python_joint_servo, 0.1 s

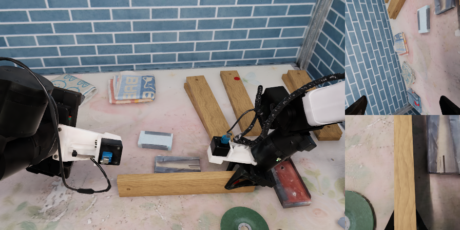R joints 13 96 47 -32 -33 -76, 254 -148 33, -1 57 -82, 100 3 1, 18. L joints -49 48 39 -26 -28 75, 241 150 216, 83 -22 -51, -48 19 -86, 93. Camera -124 1 561, 75 -4 -66, -3 -100 3
right.servo_j([0.232, 1.667, 0.812, -0.566, -0.584, -1.331])
right.gripper.move(0.018)
left.servo_j([-0.849, 0.837, 0.672, -0.456, -0.492, 1.303])
left.gripper.move(0.093)

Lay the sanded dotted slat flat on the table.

right.servo_j([0.236, 1.627, 0.865, -0.643, -0.588, -1.315])
right.gripper.move(0.000)
left.servo_j([-0.900, 0.884, 0.675, -0.432, -0.537, 1.265])
